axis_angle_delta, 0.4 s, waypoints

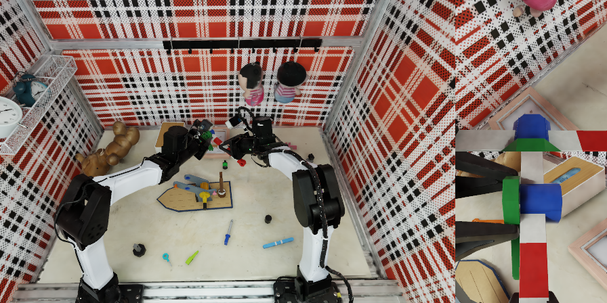R 469 -51 190, 36 85 -39, 81 -49 -32, 16. L 492 13 222, 82 -48 -31, -57 -74 -35, 36. Camera -133 -64 879, 64 0 -77, -1 -100 -1

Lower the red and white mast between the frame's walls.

right position: -0.4 0.4 0.1; rotation: 0.29 -0.01 0.96 1.8; gripper: 0.0
left position: -0.8 0.5 0.3; gripper: 5.4
